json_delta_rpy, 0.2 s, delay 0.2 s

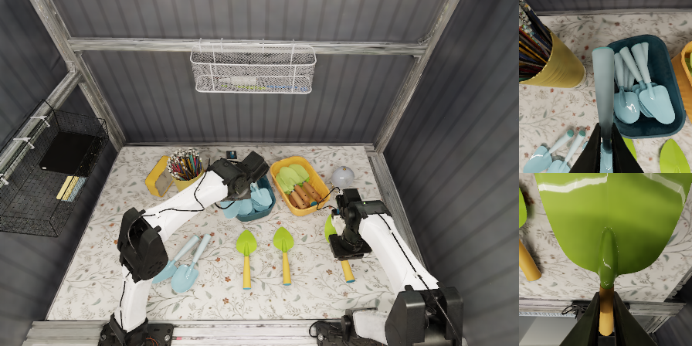R 195 -296 106, -3 -4 -100, 11 -99 3, 19. L 395 51 162, 51 21 -83, 16 -98 -15, 16. Camera -106 -40 893, 62 -1 -79, -1 -100 0

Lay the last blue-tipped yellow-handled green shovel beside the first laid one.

{"right": {"position": {"x": -0.3, "y": 22.2, "z": -0.4}, "rotation": {"roll": 0.1, "pitch": -0.1, "yaw": 1.9}, "grip": 0.00}, "left": {"position": {"x": 24.0, "y": -13.7, "z": -26.9}, "rotation": {"roll": -1.2, "pitch": -0.8, "yaw": 2.6}, "grip": 0.00}}
